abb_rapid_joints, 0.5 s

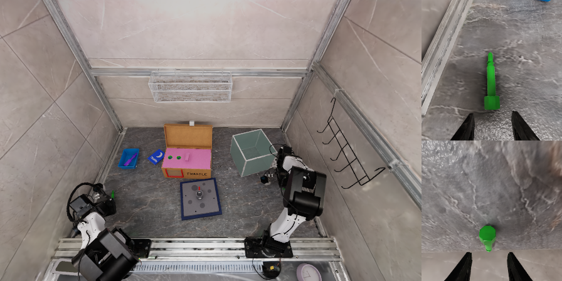R joints -17 100 60 -43 20 -106, 291 -455 52, 0 -36 -93, 100 -5 2, 40. L joints 52 51 15 -21 19 27, 181 437 51, 58 19 -79, 31 -95 0, 40. Camera -131 -48 905, 65 -1 -76, 0 -100 1
T_ROB_R: MoveAbsJ [-16.6,100.2,59.6,-42.7,20.0,-105.5], vmax, fine, tool0;
T_ROB_R: g_MoveTo 39.6;
T_ROB_L: MoveAbsJ [51.6,51.1,15.3,-21.2,18.8,27.5], vmax, fine, tool0;
T_ROB_L: g_MoveTo 40.2;

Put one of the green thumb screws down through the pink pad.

T_ROB_R: MoveAbsJ [-18.1,103.5,56.9,-36.9,19.3,-107.1], vmax, fine, tool0;
T_ROB_R: g_MoveTo 40.3;
